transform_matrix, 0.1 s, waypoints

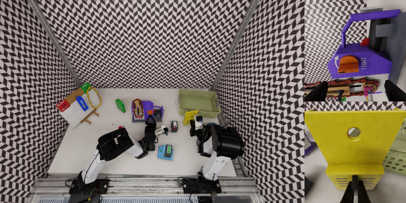R 366 -314 58, 92 22 -31, 24 -97 0, 8. L 365 -24 93, 100 2 -3, -3 8 -100, 86. Camera -111 -40 878, 63 0 -78, -1 -100 0
right matrix: 0.305 0.237 0.922 0.366 0.076 -0.972 0.225 -0.314 0.949 0.001 -0.314 0.058; gripper: 0.008
left matrix: 0.022 -0.029 0.999 0.365 -0.996 0.081 0.025 -0.024 -0.082 -0.996 -0.027 0.093; gripper: 0.086

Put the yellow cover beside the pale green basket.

right matrix: 0.311 0.264 0.913 0.362 0.083 -0.964 0.251 -0.308 0.947 -0.002 -0.321 0.057; gripper: 0.000
left matrix: 0.014 -0.002 1.000 0.366 -0.999 0.047 0.014 -0.025 -0.047 -0.999 -0.002 0.102
